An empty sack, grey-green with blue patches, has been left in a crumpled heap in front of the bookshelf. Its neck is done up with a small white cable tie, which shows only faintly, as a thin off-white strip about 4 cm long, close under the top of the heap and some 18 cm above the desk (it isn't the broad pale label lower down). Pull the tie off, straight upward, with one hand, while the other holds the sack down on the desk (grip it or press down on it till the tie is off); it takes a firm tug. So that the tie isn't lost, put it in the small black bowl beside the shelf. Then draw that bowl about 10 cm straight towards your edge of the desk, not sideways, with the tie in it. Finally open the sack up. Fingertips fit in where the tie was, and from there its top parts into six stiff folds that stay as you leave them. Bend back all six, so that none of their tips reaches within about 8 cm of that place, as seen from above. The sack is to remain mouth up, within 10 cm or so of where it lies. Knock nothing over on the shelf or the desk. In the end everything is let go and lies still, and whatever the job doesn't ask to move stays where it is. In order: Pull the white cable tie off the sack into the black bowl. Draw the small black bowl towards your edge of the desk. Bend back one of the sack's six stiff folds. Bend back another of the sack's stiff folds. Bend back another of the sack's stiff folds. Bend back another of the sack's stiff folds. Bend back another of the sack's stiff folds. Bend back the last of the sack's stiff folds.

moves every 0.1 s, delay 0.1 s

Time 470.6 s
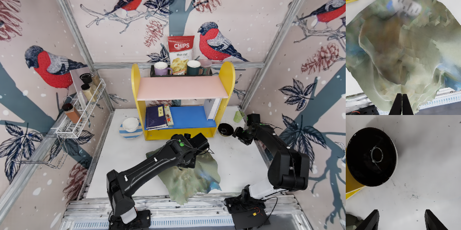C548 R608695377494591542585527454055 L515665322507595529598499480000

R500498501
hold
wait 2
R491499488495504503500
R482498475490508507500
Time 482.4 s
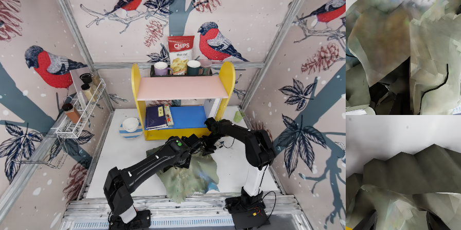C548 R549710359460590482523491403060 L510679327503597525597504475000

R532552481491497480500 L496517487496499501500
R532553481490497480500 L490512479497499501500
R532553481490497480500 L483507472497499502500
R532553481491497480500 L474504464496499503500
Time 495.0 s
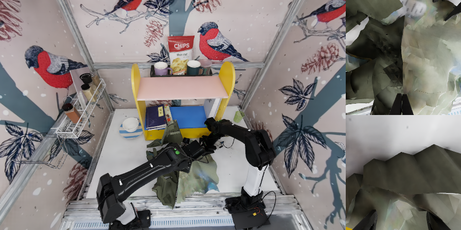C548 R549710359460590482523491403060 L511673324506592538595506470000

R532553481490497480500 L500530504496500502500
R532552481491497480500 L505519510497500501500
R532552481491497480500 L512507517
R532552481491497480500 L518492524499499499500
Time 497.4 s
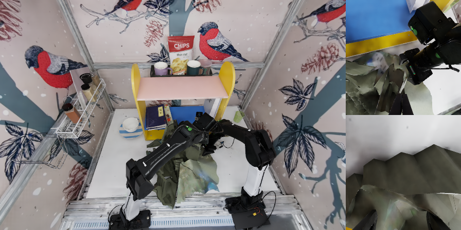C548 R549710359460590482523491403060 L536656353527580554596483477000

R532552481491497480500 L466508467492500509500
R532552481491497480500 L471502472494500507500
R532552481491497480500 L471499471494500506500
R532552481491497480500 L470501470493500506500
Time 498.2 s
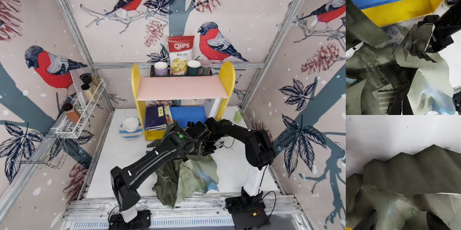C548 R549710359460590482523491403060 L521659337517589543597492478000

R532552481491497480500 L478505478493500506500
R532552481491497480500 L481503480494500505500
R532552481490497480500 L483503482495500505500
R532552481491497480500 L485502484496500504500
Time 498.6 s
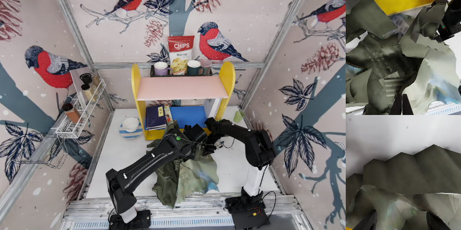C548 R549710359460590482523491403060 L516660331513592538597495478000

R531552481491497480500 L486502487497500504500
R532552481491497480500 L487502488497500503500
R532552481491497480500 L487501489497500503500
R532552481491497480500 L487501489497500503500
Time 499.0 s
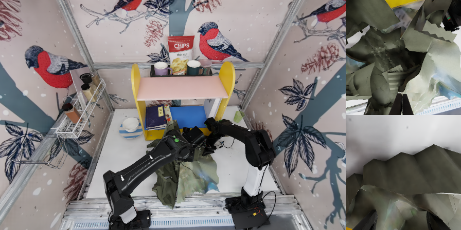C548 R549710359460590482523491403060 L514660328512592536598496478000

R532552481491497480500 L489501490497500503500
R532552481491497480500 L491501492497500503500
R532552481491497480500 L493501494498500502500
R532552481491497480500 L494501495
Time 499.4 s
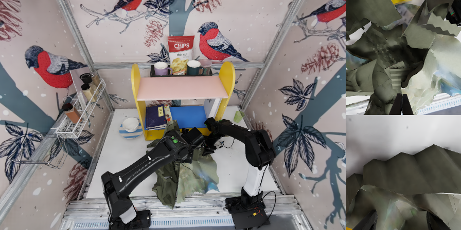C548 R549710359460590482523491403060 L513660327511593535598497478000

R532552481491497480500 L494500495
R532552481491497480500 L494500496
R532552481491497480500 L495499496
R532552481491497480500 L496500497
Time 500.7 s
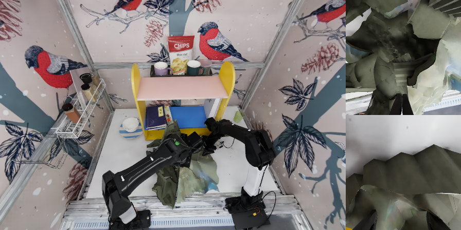C548 R549710359460590482523491403060 L510668324505596529597502478000

R532552481491497480500 L505541506499500501500
R532552481491497480500 L506542507499499500500
R532552481491497480500 L516524508501498497500
R532552481491497480500 L525509509502496494500
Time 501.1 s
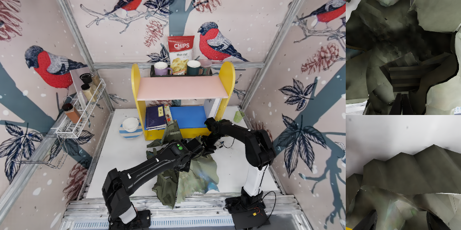C548 R549710359460590482523491403060 L509681323501597525597505478000

R532552481491497480500 L534494508503494493500
R532552481490497480500 L542486508503492491500
R531552481491497480500 L558475508506489486500
R531552481491497480500 L568469508507487482500
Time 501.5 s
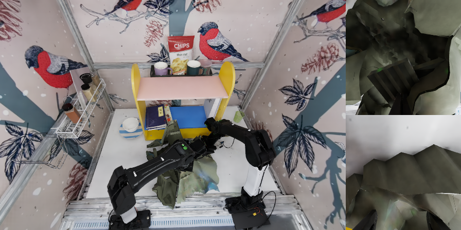C548 R549710359460590482523491403060 L518678324504596527599501484000

R531552481490497480500 L563477504505485484500
R532552481490497480500 L557486504504485485500
R531552481491497480500 L551495504503485487500
R531552482491497480500 L551504504502485487500
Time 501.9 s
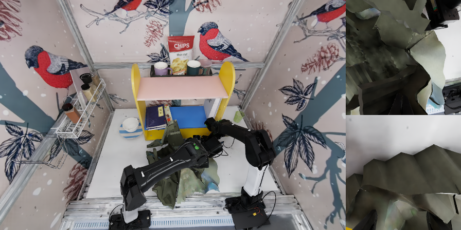C548 R549710359460590482523491403060 L533670324514593533599487494000

R531552482491497480500 L555510504501486485500
R532552481490497480500 L554514504501486485500
R531552481491497480500 L555515504500486484500
R531552482491497480500 L557515502500487483500
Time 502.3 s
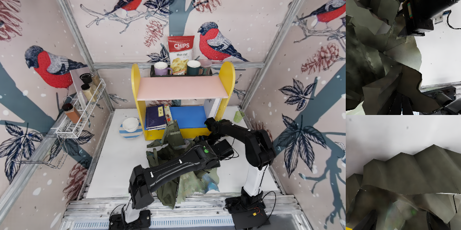C548 R549710359460590482523491403060 L546670324522590538596473506000

R531552482491497480500 L551513502499489485500
R531552481490497480500 L536486502501492485500
R532552481490497480500 L522459505504495485500
R531552481491497480500 L499448506505502491500
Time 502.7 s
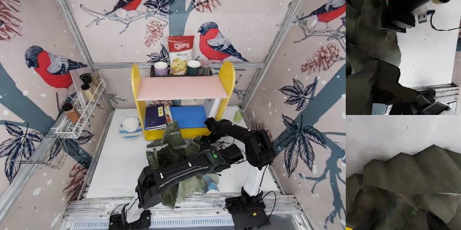C548 R549710359460590482523491403060 L559670323531586540590460515000

R531552482491497480500 L480451506506508498500
R531552482491497480500 L461473505504513509500
R531552481490497480500 L452486506503516514500
R531552481491497480500 L460495506503514513500
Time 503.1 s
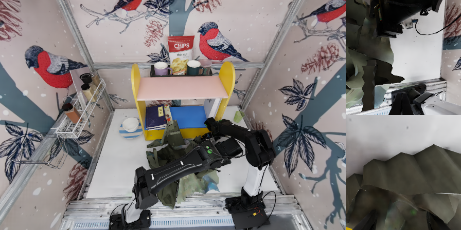C548 R549710359460590482523491403060 L553657324536584541591458506000

R531552481491497480500 L460503503502515515500
R532552481491497480500 L460506502502517516500
R531552481491497480500 L466505503502515514500
R531552481490497480500 L462502505502516514500
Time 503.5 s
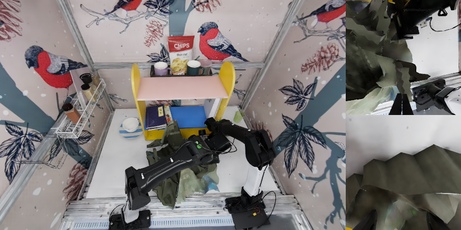C548 R549710359460590482523491403060 L540659325528589537596472494000

R532552481491497480500 L460501504502517515500
R531552481491497480500 L465502503502515513500
R531552481491497480500 L463502503502515513500
R531552482491497480500 L465502503502516513500
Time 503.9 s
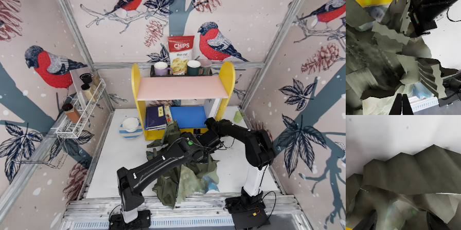C548 R549710359460590482523491403060 L529659326521592534597485481000

R532552481491497480500 L465502504502515513500
R532552481491497480500 L476500504502511509500
R531552481491497480500 L480500504501510508500
R531552481491497480500 L482501504502509508500
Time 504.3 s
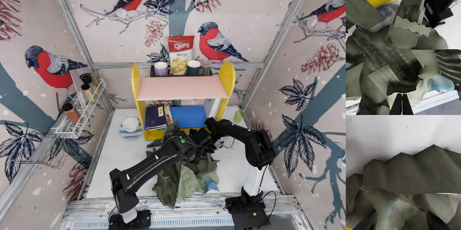C548 R549710359460590482523491403060 L521660326516593533595494470000

R531552481491497480500 L481501505502508508500
R531552481491497480500 L482501504502507507500
R532552481490497480500 L484499505502506506500
R531552481491497480500 L484499506502505505500
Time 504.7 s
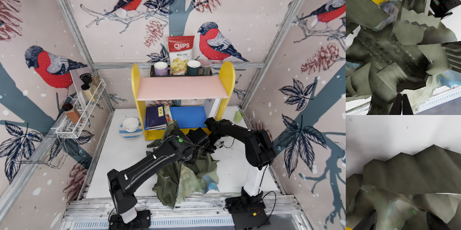C548 R549710359460590482523491403060 L517661326513594531593499464000

R531552481491497480500 L485499506502504505500
R531552481491497480500 L485499506503504505500
R531552481490497480500 L487498505503504505500
R531552481491497480500 L490498505503503504500
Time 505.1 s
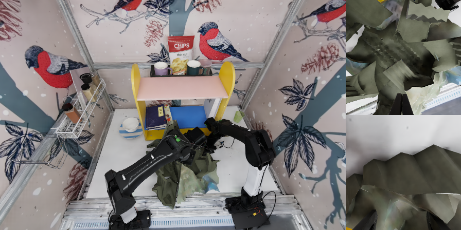C548 R549710359460590482523491403060 L514661326510595530591503459000

R531552481491497480500 L492498506503501503500
R531552482491497480500 L494498506502500502500
R531552481491497480500 L494498506
R532552481491497480500 L495498506
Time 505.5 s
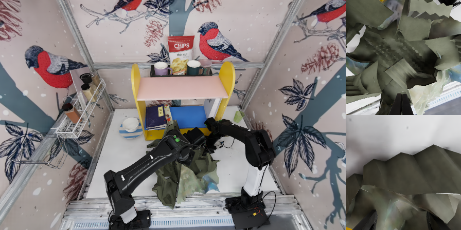C548 R549710359460590482523491403060 L513661326509595530591504458000

R531552481491497480500 L495498506
R531552481491497480500 L497498505
R531552481491497480500 L498498504
R532552481491497480500 L499498502
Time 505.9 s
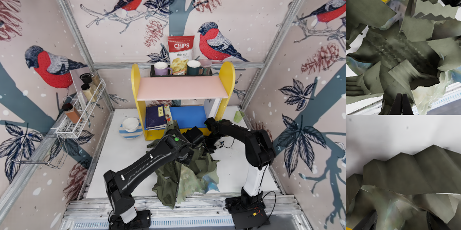C548 R549710359460590482523491403060 L512661327508595531591506459000

R532552481491497480500 L500498502
R531552481491497480500
R531552481491497480500
R531552481490497480500
R531552481490497480500
R531552481491497480500
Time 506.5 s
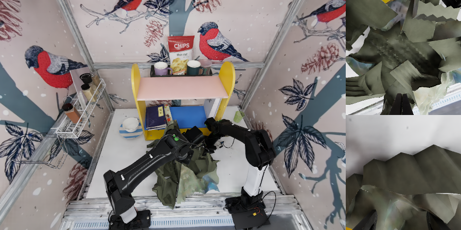C548 R549710359460590482523491403060 L512661327508594532591506459000

R531552482491497480500
R531552482491497480500
R531552481491497480500
R531552481491497480500
R531552481491497480500 L500516499498500501500
R531552481491497480500 L500531499496500502500
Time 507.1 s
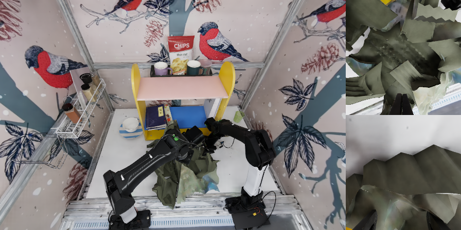C548 R549710359460590482523491403060 L512660327508594532591506459000

R531552481490497480500 L500537499495500502500
R532552482491497480500 L503540500494500501500
R531552481491497480500 L507540501495501499500
R531552482491497480500 L507534500496501499500
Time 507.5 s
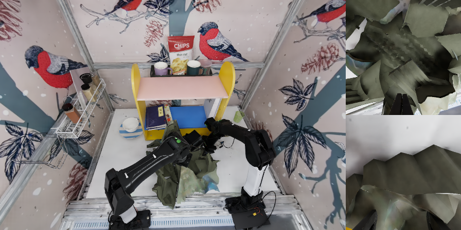C548 R549710359460590482523491403060 L510671327503596528591509459000

R531552481491497480500 L507537499495501499500
R531552481491497480500 L508540500495501499500
R531552481491497480500 L507538499495501499500
R531552481491497480500 L508527491496501499500
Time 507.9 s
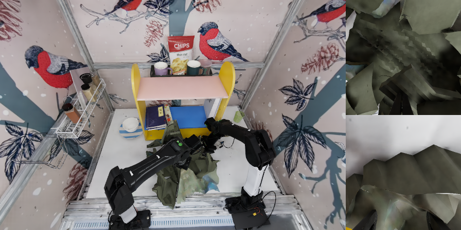C548 R549710359460590482523491403060 L510682327502597524591509459000

R531552481491497480500 L511516485497501498500
R531552481491497480500 L511509476497501498500
R531552481491497480500 L511504469497501498500
R531552481491497480500 L510499458497500498500
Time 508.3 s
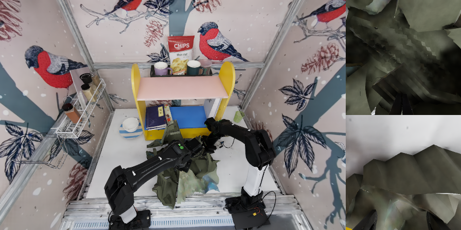C548 R549710359460590482523491403060 L511684325502597525591509459000

R532552481491497480500 L511496449495500497500
R531552482491498480500 L510498451494500497500
R531552482491499480500 L510502449493499497500
R531552483491499480500 L510507448493498497500
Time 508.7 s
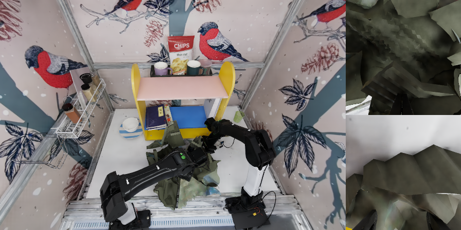C548 R549710359460590482525491404060 L513679313504596527590509457000

R531552483491499480500 L509509450493498497500
R531552483491499480500 L511513449493498496500
R531552483491499480500 L512516449493497496500
R531552483491499480500 L512518452494497495500
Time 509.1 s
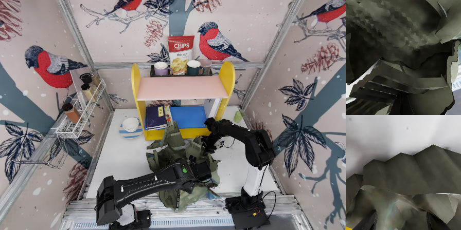C548 R549710359460590481525491404060 L514679302504596526590508456000

R531552483491500480500 L514522452493497495500
R531552483491500480500 L515525452493497494500
R531552483491500480500 L516525456493497493500
R531552483491500480500 L515505461492497493500
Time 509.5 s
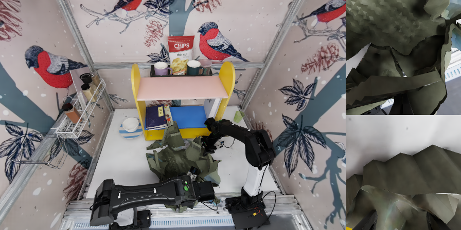C548 R549710358460590481526491404060 L516681290509595529590505457000

R530552484491500480500 L512490461490498495500
R530552485491500480500 L508470466489499497500
R530552485491500480500 L504454475491499498500
R530552485491500480500 L497467487494498501500
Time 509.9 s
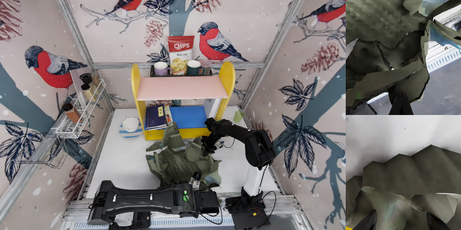C548 R549710358460590481526491404060 L521674282518595524590494457000

R530552485491500480500 L490490491496499506500
R530552485491500480500 L487510492496499509500
R530552485491500480500 L491512493497500508500
R530552485491500481500 L495510494497500506500
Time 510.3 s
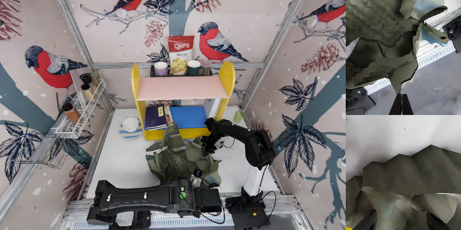C548 R549710358460590481525490404060 L520666281519596522590492458000

R530552485491500480500 L497510494497500505500
R530552485491500480500 L497509495498500504500
R530552485491500480500 L498506496
R530552485491499481500 L498504497
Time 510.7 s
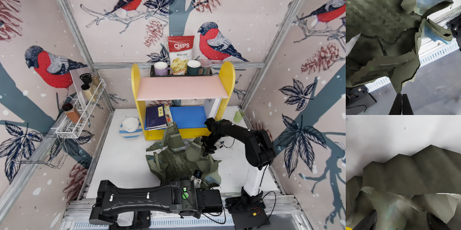C548 R549710358460590481525490404060 L519668280515597520591494458000

R530552485491499481500 L499502499
R530552485491499480500
R530552485491499480500
R530552485491499481500
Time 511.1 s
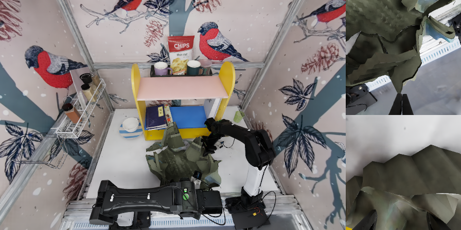C548 R549710358460590481525490404060 L519668279515597520591495458000

R530552485492499481500
R523539488494500485500 L500496498500500498500
R516526492496500490500 L500492496500500496500
R510516494497500494500 L499489494500500495500
R512502497500500496500 L499486493501500493500
R513488499503500499500 L498482493501499491500
R513482501504500500500 L498481495501499491500
